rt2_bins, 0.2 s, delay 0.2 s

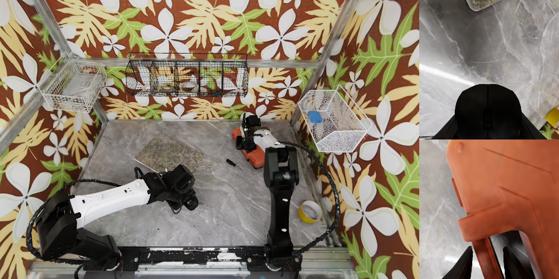R 521 -228 32, 37 22 -90, 7 -98 -21, 36. L 210 28 98, 24 -33 -91, 54 -74 40, 57. Camera -118 -57 882, 63 -1 -78, 0 -100 1

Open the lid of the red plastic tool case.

0 130 128 128 130 126 128 178 128 128 128 128 128 128 173
